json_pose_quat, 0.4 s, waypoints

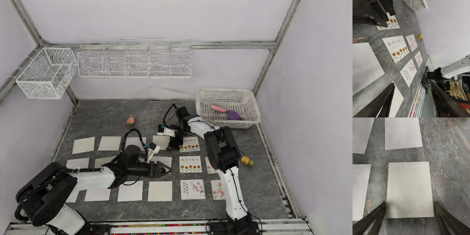R 427 -34 14, 3 57 -82, 100 -7 -1, 88. L 227 -23 95, 11 -91 -41, -35 -42 84, 71. Camera -109 -56 883, 63 -2 -78, -2 -100 1
{"right": {"position": [0.427, -0.034, 0.014], "rotation": [0.207, -0.698, -0.650, -0.217], "gripper": 0.088}, "left": {"position": [0.227, -0.023, 0.095], "rotation": [0.525, 0.830, -0.123, 0.141], "gripper": 0.071}}

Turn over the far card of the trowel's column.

{"right": {"position": [0.430, -0.045, 0.075], "rotation": [0.254, -0.638, -0.692, -0.223], "gripper": 0.086}, "left": {"position": [0.287, 0.034, 0.098], "rotation": [0.431, 0.666, -0.469, 0.389], "gripper": 0.072}}
